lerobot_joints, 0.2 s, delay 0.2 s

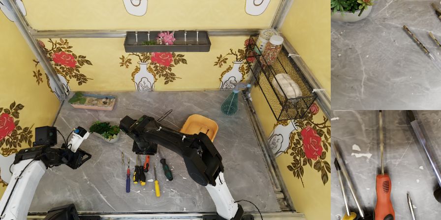R joints 52 122 105 -68 6 58, 282 25 88, 14 -1 -99, -9 -100 0, 34. L joints 11 60 47 -54 27 33, 237 274 151, 43 -38 -82, -50 -85 13, 32. Camera -130 -63 889, 63 0 -77, -1 -100 -1
{"right_j1.pos": 52.3, "right_j2.pos": 122.5, "right_j3.pos": 105.0, "right_j4.pos": -67.8, "right_j5.pos": 6.4, "right_j6.pos": 57.7, "right_grip.pos": 37, "left_j1.pos": 10.7, "left_j2.pos": 59.6, "left_j3.pos": 47.0, "left_j4.pos": -54.1, "left_j5.pos": 26.6, "left_j6.pos": 32.9, "left_grip.pos": 34}

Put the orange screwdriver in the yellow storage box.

{"right_j1.pos": 53.6, "right_j2.pos": 123.8, "right_j3.pos": 104.4, "right_j4.pos": -65.6, "right_j5.pos": 7.5, "right_j6.pos": 58.9, "right_grip.pos": 36, "left_j1.pos": 10.7, "left_j2.pos": 59.6, "left_j3.pos": 47.0, "left_j4.pos": -54.1, "left_j5.pos": 26.6, "left_j6.pos": 32.9, "left_grip.pos": 35}
